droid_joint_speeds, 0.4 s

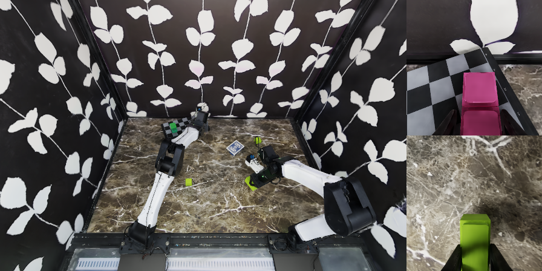R joints 20 85 47 -39 -11 -8, 257 -181 56, 15 25 -96, 48 -87 -15, 31. L joints -23 154 129 -16 -19 -14, 648 93 47, 78 2 -62, 2 -100 -2, 51. Camera -136 81 884, 64 -1 -77, 0 -100 2

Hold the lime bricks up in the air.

[-0.16, 0.08, 0.23, -0.03, -0.64, 0.32, 0.82, 0.12, -0.51, -0.41, -0.16, 0.68, -0.23, 0.33]
